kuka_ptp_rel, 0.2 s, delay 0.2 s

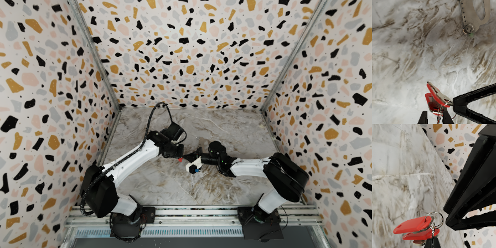R joints 45 93 37 37 -29 -72, 247 58 142, 24 92 -29, 52 13 85, 2. L joints -38 82 68 -53 3 -27, 253 96 162, 28 -29 -92, -22 -95 23, 15. Camera -144 77 874, 64 -3 -76, -1 -100 3

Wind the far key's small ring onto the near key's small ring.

R: PTP_REL {A1 -0.08, A2 0.31, A3 0.23, A4 0.06, A5 -0.16, A6 -7.57}
R: GRIP(0.0)
L: PTP_REL {A1 1.32, A2 5.43, A3 6.04, A4 -6.31, A5 2.32, A6 2.28}
L: GRIP(14.7)
